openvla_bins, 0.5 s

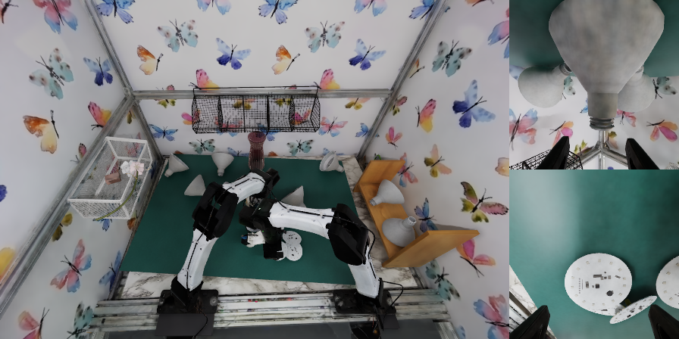R 81 298 832, 22 66 72, 2 -74 67, 91. L -96 73 956, -69 -6 72, -60 60 -53, 52. Camera 885, 1 -66 -75

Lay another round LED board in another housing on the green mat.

128 128 128 128 128 128 254 129 128 128 128 128 128 143
